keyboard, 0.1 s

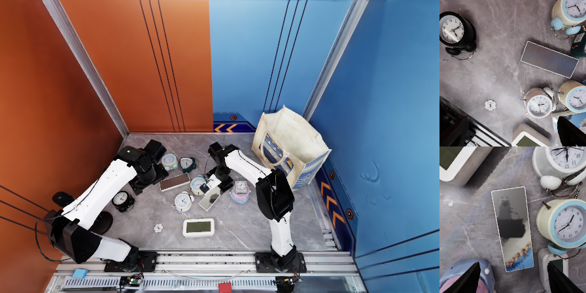R -16 795 418, -25 96 -11, -69 -10 72, 76. L -289 690 380, -16 97 20, 77 0 64, 94. Camera 901, 0 76 65, 100 0 0

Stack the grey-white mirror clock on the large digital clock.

R> d1 w4 q1
